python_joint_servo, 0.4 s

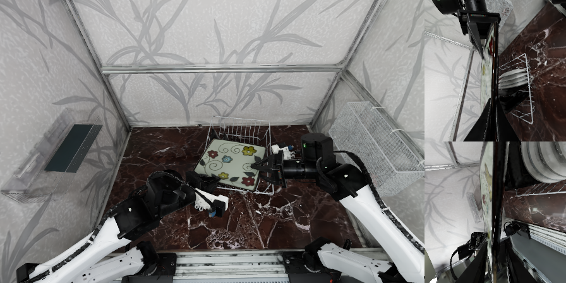R joints 26 60 68 -41 -41 76, 212 -77 344, 27 87 -41, -28 -34 -90, 27. L joints -54 47 54 -25 2 67, 174 52 343, 53 -79 -31, -48 2 -88, 6. Camera -114 66 876, 64 -1 -77, -1 -100 0
right.servo_j([0.453, 1.055, 1.183, -0.716, -0.722, 1.322])
right.gripper.move(0.027)
left.servo_j([-0.947, 0.823, 0.947, -0.437, 0.036, 1.175])
left.gripper.move(0.006)

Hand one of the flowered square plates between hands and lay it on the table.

right.servo_j([0.452, 1.052, 1.163, -0.677, -0.695, 1.351])
right.gripper.move(0.000)
left.servo_j([-0.948, 0.823, 0.948, -0.394, 0.033, 1.177])
left.gripper.move(0.000)
